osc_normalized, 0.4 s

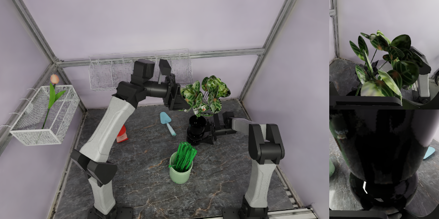R 398 -160 33, 6 94 -35, 100 -7 -1, 61. L 328 -28 407, 9 -96 -25, -96 -15 25, 56. Camera -96 43 858, 66 1 -75, 0 -100 -2

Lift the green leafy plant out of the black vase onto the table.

[0.000, 0.000, 0.000, 0.000, 0.000, 0.000, -0.38, 0.012, 0.279, 0.011, 0.187, -0.104, 0.113, 0.56]
